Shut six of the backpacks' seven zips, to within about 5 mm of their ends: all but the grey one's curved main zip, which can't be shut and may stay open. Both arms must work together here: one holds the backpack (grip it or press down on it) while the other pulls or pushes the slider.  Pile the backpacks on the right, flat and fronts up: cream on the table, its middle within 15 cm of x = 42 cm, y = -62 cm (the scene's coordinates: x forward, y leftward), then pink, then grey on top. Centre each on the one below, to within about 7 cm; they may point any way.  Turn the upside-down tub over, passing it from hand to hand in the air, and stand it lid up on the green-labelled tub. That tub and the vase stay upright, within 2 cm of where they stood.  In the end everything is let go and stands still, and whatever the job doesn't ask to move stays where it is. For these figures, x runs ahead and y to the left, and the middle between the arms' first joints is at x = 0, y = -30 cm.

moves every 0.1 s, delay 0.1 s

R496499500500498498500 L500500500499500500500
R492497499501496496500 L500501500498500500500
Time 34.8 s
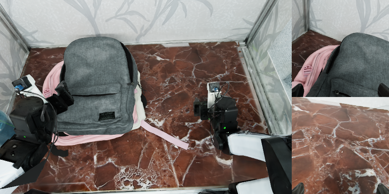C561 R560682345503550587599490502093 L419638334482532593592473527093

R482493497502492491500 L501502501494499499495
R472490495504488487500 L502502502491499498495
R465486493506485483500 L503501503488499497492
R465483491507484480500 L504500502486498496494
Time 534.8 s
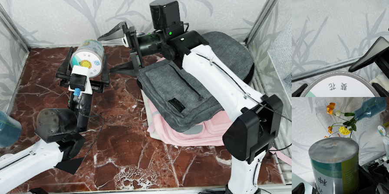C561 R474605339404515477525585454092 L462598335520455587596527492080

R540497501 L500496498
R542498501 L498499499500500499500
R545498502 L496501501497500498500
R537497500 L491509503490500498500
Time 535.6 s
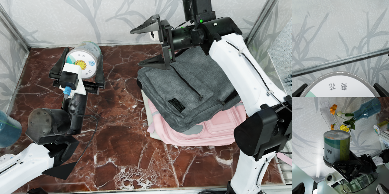C561 R493604342404515477524586455092 L458597334519463591597521488080

R503502501 L475557507467496498500
R503501501 L473561502467495498500
R503501502 L471562498467494497500
R502501502 L468562493468492497500
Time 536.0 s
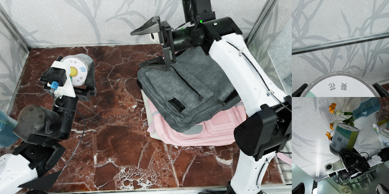C561 R493604341404515477524586455092 L450607333516486598598514486080

R501500502 L467561490469491496500
L474552492475492498500
L473551489476491498500
R500502502 L472551485476490498500
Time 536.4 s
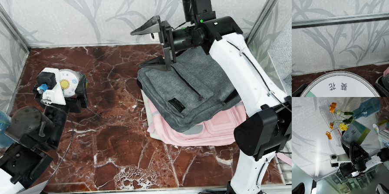C561 R493603341404515477524587456092 L443617330511507599599507489080

R500502502 L472545485479490498500
R500502502 L470543482480489497500
R500502502 L468545479479488498500
R500502501 L470544479480488498500
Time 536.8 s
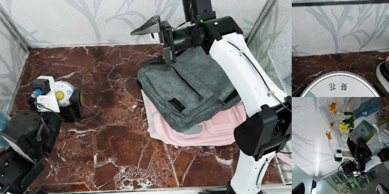C561 R493604341404515477524586456092 L436625324505523597600501495080

R500502501 L468544476480487498500
L468545474480487499500
L468543473481487499500
L467542470481486499500
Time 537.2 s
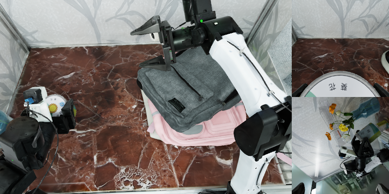C561 R493604341404516477525586456092 L429633317499537593600497503080

L467542468481485499500
L468541469481485500500
L470538471483486501500
L472533474485487502500
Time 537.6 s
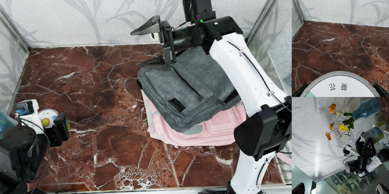C561 R493604341404516477525586456092 L423640309492548588599494512080

L475529477486488502500
L478525480488489502500
L480521482490490502500
L482517485492491503500
